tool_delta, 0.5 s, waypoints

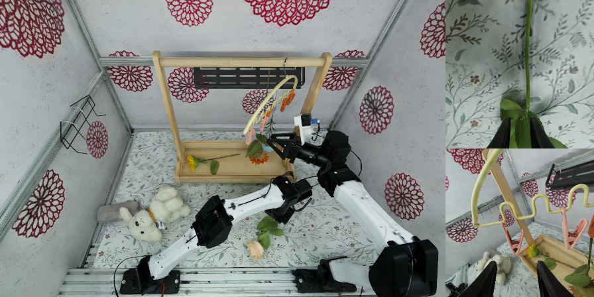R 168 523 475, -87 2 48, 45 40 80, 47. L 212 830 343, 5 99 10, 75 2 -66, 23. Camera 891, 0 77 64, 100 0 0

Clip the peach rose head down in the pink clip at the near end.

R500500500500500500501 L505508485498506500499
